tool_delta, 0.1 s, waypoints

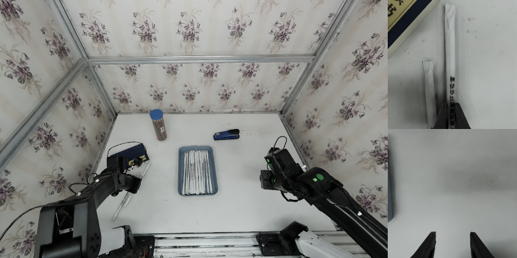R 292 623 268, 3 89 46, 100 0 -7, 40. L -275 772 310, 15 92 35, 94 -3 -33, 7. Camera 789, 0 76 65, 100 0 0

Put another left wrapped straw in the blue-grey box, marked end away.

R500500500499500501501 L551533446506503492498
